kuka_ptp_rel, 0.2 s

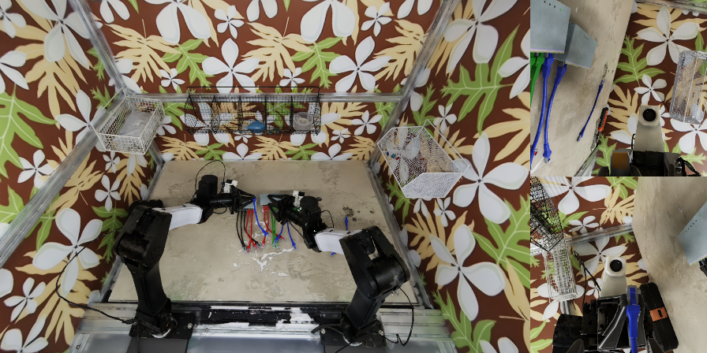R joints 24 100 42 48 -26 96, 392 -39 173, 61 77 -16, -26 0 -97, 42. L joints -17 111 61 26 50 -80, 419 36 150, 30 -91 -27, 26 -20 95, 11. Camera -97 -48 886, 65 4 -76, 4 -100 -2

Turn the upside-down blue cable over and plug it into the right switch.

R: GRIP(42.3)
L: PTP_REL {A1 -0.87, A2 1.42, A3 -1.11, A4 6.41, A5 -0.96, A6 -4.71}
L: GRIP(0.0)
